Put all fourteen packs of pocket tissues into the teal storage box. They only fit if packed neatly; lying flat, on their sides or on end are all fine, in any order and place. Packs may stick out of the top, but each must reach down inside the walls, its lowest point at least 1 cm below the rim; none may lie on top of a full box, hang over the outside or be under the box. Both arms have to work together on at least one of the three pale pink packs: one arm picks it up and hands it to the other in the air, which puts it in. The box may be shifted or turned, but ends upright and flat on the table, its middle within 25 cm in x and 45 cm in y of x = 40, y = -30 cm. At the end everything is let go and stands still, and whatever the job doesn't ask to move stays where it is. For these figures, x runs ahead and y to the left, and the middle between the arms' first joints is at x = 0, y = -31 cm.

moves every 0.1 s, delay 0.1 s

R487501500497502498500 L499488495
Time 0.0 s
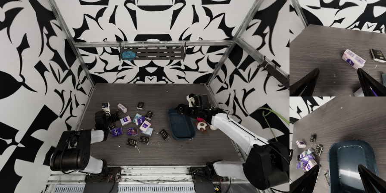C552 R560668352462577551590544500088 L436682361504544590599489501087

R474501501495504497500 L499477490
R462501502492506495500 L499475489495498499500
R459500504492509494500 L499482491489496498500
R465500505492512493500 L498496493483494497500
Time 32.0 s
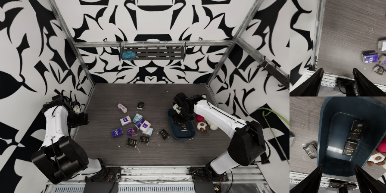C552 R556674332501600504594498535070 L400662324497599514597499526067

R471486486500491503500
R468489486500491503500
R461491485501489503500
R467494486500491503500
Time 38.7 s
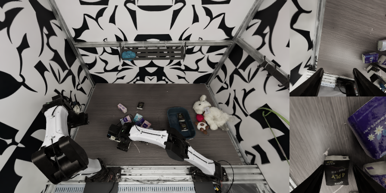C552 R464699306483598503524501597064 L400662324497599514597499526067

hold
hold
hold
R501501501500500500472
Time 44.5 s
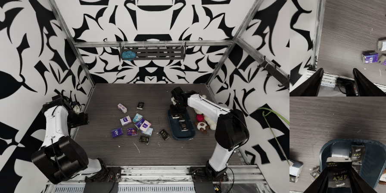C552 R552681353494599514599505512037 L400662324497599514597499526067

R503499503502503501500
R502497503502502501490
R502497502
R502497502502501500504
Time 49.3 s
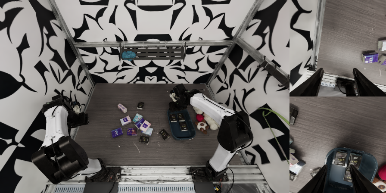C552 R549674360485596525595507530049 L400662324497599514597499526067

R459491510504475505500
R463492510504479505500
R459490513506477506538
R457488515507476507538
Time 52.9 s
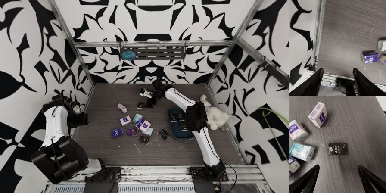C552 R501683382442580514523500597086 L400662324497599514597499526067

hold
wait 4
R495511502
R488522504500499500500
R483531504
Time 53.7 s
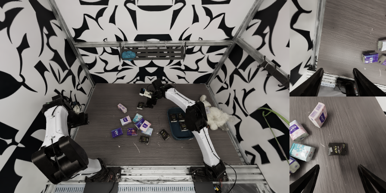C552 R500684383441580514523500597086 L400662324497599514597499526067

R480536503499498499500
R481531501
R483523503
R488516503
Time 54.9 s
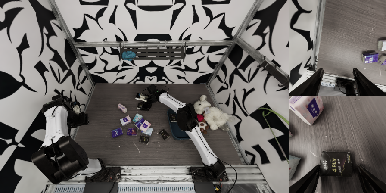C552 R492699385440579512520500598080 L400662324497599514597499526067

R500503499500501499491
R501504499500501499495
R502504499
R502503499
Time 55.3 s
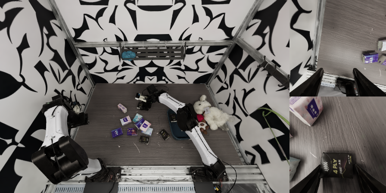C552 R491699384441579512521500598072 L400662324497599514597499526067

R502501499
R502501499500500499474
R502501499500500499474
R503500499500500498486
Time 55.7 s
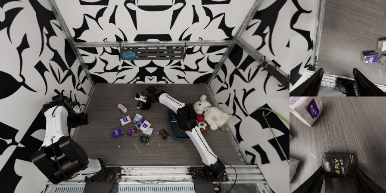C552 R491699384440579512521501598056 L400662324497599514597499526067

R503501499500500498494
R503501499500500498494
R503500499500500498493
R503487499
R504474499500500498504
R510452498500498499500
R514433497500497501500
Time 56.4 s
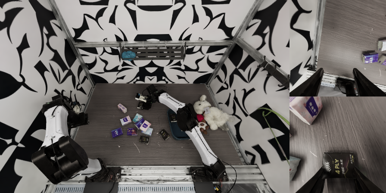C552 R492699384443581512522502598053 L400662324497599514597499526067

R522422493502494504490
R531417486502493505490
R527432489502494506504
R526446486502494507500
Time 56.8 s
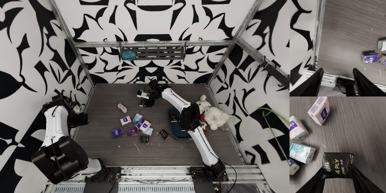C552 R499684381446584509519502598053 L400662324497599514597499526067

R525465480501493507500
R529475473500493506490
R517471485503494509490
R517465491507494511504
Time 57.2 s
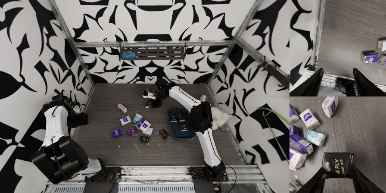C552 R511679373448585503515506599053 L400662324497599514597499526067

R518466490508494512500
R525471481505493510500
R516471489506494510490
R516471490506494510490
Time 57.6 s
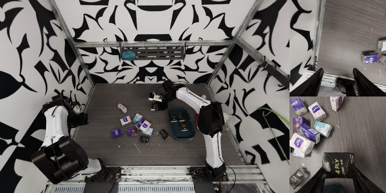C552 R520677366447585502512506599053 L400662324497599514597499526067

R518475486506493510504
R526478479504493510500
R518476487505494510490
R518475487505494510490
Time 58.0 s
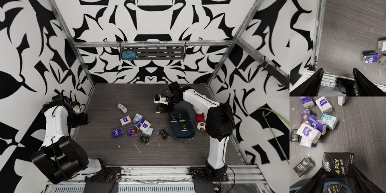C552 R530676360446584500508506599053 L400662324497599514597499526067

R519477484505493510490
R525480476504493509504
R519479484504495509500
R519479483504494509490
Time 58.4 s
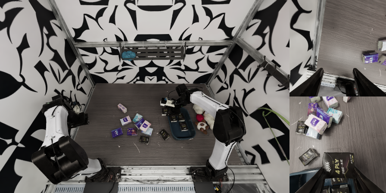C552 R537676355444583499505504600053 L400662324497599514597499526067

R520481481503493509490
R527484474502493508490
R519483481502495508504
R517485479502494508500
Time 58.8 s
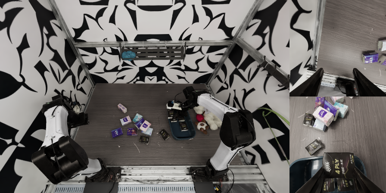C552 R548675349444583498501503600053 L400662324497599514597499526067

R517488478502494509490
R519491476501494508490
R516494480502495508490
R508496484503495508504
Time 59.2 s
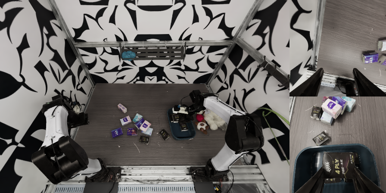C552 R556677342443582495497504600053 L400662324497599514597499526067

R503498486503496508500
R501497491503497508490
R499491498504498508490
R495490503505499508490
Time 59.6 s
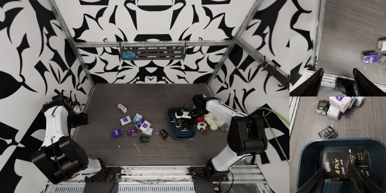C552 R560680336443582491493505600053 L400662324497599514597499526067

R493491504504499508504
R492494503503500508500
R491495503503500508490
R491496503503500508490
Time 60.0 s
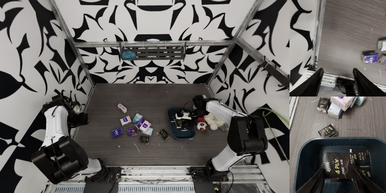C552 R560682336443582492491504600053 L400662324497599514597499526067

R491496504503500508490
R491493505503500508504
R491491505502500508500
R491490504502500508490
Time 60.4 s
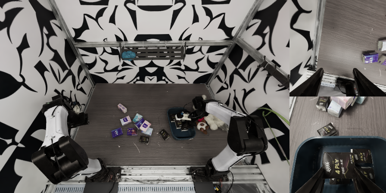C552 R560684336443582493491503600053 L400662324497599514597499526067

R492490503501500508490
R492490503501500508490
R492490503501500508504
R492491503500500507500
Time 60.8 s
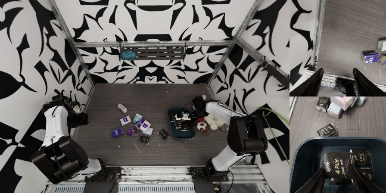C552 R560684336441581493490502600053 L400662324497599514597499526067

R494492503500500505490
R497494503500501503490
R499496502
R500498501500501500504
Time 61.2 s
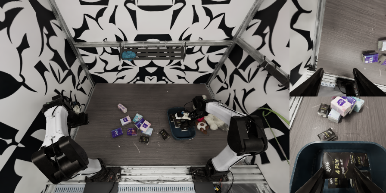C552 R558682336437578493490501600053 L400662324497599514597499526067

hold
R501499501500501499490
hold
hold
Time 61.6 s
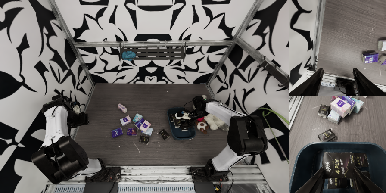C552 R558682336437577493490500600053 L400662324497599514597499526067

R501500499499500499504
R501500499
R501510500500500499490
R501521500
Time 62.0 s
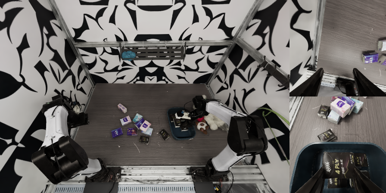C552 R558681337437577493490501600053 L400662324497599514597499526067

R501531500
R500539499500501499504
R500538501
R500533503502500499490
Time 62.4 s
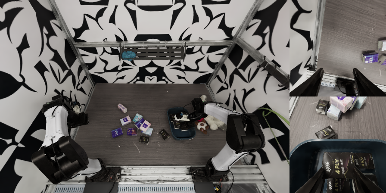C552 R558688336437577493491502600053 L400662324497599514597499526067

R500528504
R500526502
R501522500501500499504
R501520499
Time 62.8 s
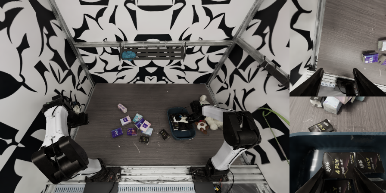C552 R557694337437577494491501600053 L400662324497599514597499526067

R501515499500500499490
R501512498
R501510497500500499514
R501509497499500499513
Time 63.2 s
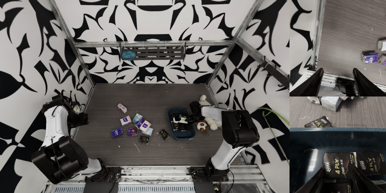C552 R557697338437577495491499600054 L400662324497599514597499526067

R501509496499499499510
R501507496
R501506496
R501504497
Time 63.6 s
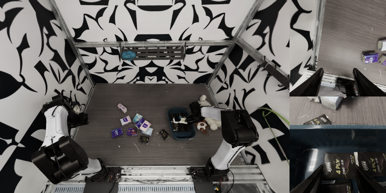C552 R557698337437577495491500600065 L400662324497599514597499526067

R501487498
R501472498
R504457498499503499500
R507443502501507499500
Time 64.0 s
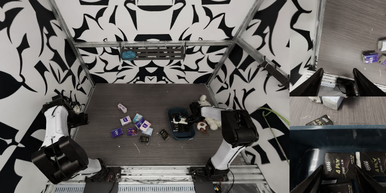C552 R558697336437577493491502600065 L400662324497599514597499526067

R508446504500515499500
R509457502498521499500
R507468500495526499500
R506473498494528499500
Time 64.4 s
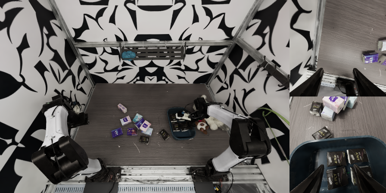C552 R560683337437578502504501600065 L400662324497599514597499526067

R503474499495530499500
R499474501497531499500
R494476501498531499500
R490478500498531499500
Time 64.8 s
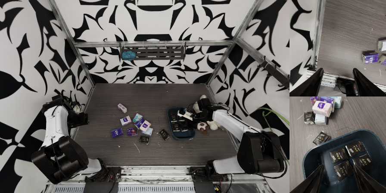C552 R561677334441580514532507595065 L400662324497599514597499526067

R487481500498532499500
R487483501499533500500
R487485503500534500500
R488485504501534500500
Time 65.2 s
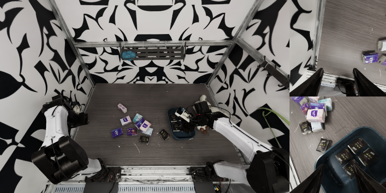C552 R556675330449583523555511583065 L400662324497599514597499526067

R488485506501535500500
R488485506502535500500
R488486506502536500500
R489486505503536500500
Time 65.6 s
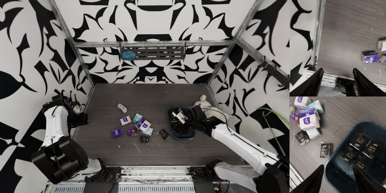C552 R550674326460586532576511564065 L400662324497599514597499526067

R489486505503537501522
R489484506504537501522
R489483507504538501511
R488482508504537501500
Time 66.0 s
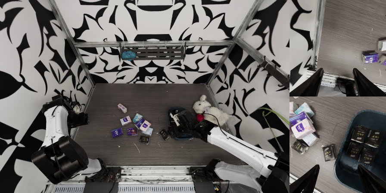C552 R545675323474589538591509540086 L400662324497599514597499526067

R488483507504537502500
R488484505504537502500
R488486503504537501500
R488487502504536501500
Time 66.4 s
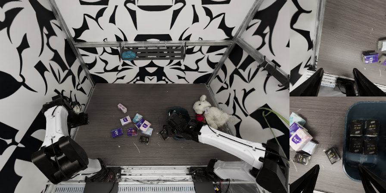C552 R539675321489590542599507511086 L400662324497599514597499526067

R489488501504536501500
R490489500504536501500
R490491499504535500500
R490494498504534500500
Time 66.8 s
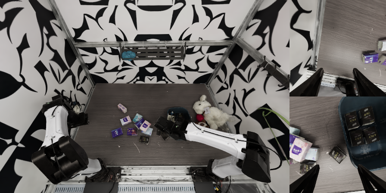C552 R533676319504591541598505480086 L400662324497599514597499526067

R493498498504534499500
R495500498503533499500
R498501500503531499500
R500501502504528499500
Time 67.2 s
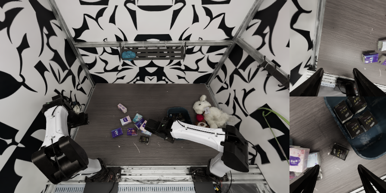C552 R529679317518592535587501451086 L400662324497599514597499526067

R502500502504523499500
R502496502504516500500
R502495502503513500500
R501495503503512500500
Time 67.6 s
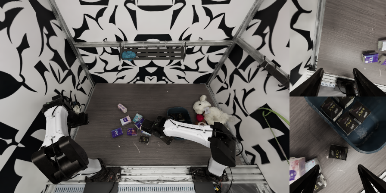C552 R529682317527591530575500434086 L400662324497599514597499526067

R501498503502513500500
R501501502501514499500
R501499502501511499500
R501495503501508500500
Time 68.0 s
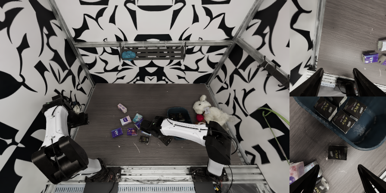C552 R528684317530591528568500427086 L400662324497599514597499526067

R502492503501505500500
R502491503501503500500
R502491503
R502491503
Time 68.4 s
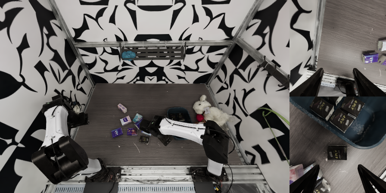C552 R528685317531591525564500423086 L400662324497599514597499526067

R501493503
R501495502
R501496502
R501498502
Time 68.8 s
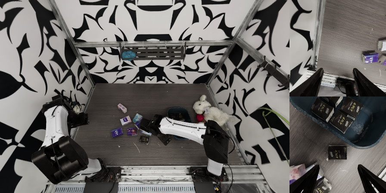C552 R528683317532591525563500422086 L400662324497599514597499526067

R501498502
R500499502
R500499502
R500499502
hold
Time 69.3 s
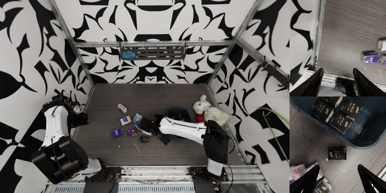C552 R528683317532591525563499422086 L400662324497599514597499526067

hold
hold
hold
R502514503
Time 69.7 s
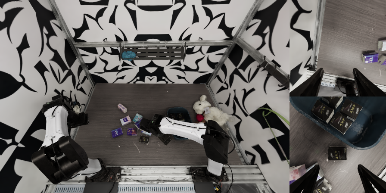C552 R529683318532591526563500422086 L400662324497599514597499526067

R505528506
R506529506
R506533507
R503536508
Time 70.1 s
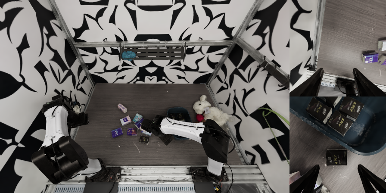C552 R531687319533591525561500421086 L400662324497599514597499526067

R505537507
R504535507
R501523505500497500493
R499515503501497500493
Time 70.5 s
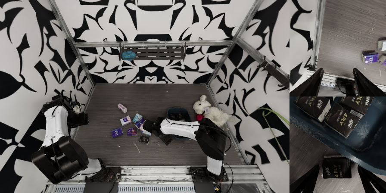C552 R533696321533591526561500421085 L400662324497599514597499526067

R499510500500497500495
R500509499
R501508498
R502508497
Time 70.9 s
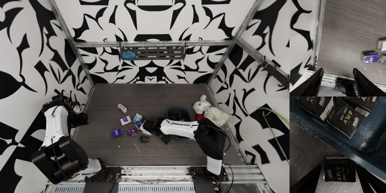C552 R532697322531591527562502422080 L400662324497599514597499526067

R502507497499499498492
R501506498499499498492
R500503499499500499495
hold
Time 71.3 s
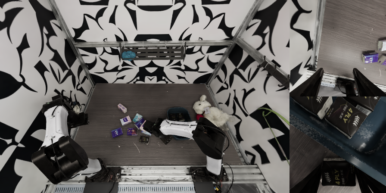C552 R533699322532591527563501422072 L400662324497599514597499526067

hold
hold
R500501499500500500474
R500501499500500500474
R500501499500500500486
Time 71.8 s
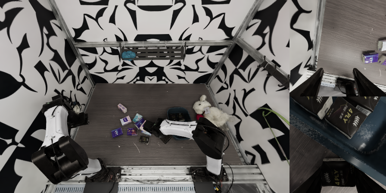C552 R533699322532591527563501422057 L400662324497599514597499526067

R500500499500500500493
R500500500500500500493
R500500500500501500493
R500488500
R500475499
R496454496500503500490
R492437494500507501490
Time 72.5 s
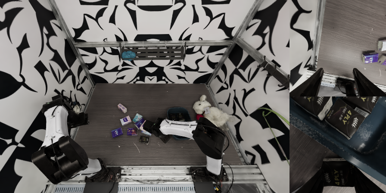C552 R533697322533591526563499422054 L400662324497599514597499526067

R499426498501512501490
R510423501500515501490
R528441508499516499490
R538459514498516498490
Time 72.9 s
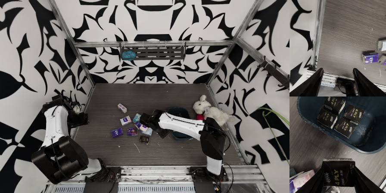C552 R529680325534591526556503417054 L400662324497599514597499526067

R544472519497515498490
R540479523498513499490
R535481526500511501490
R533485527500510501490
